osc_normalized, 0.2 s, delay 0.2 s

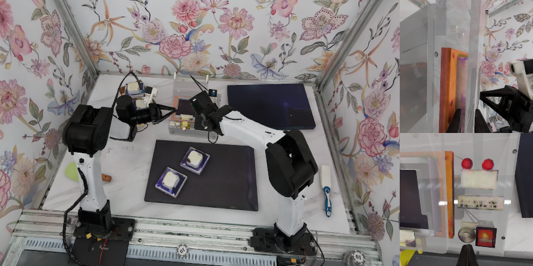R 397 -21 119, 60 10 -80, 1 -99 -12, 0. L 441 121 119, 35 -94 -4, -38 -18 91, 16. Camera -149 -29 865, 55 4 -83, 7 -100 1

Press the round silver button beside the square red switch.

[0.015, 0.018, -0.029, -0.006, 0.009, -0.001, 1.00, 0.000, 0.000, 0.000, -0.001, -0.002, 0.005, 0.68]
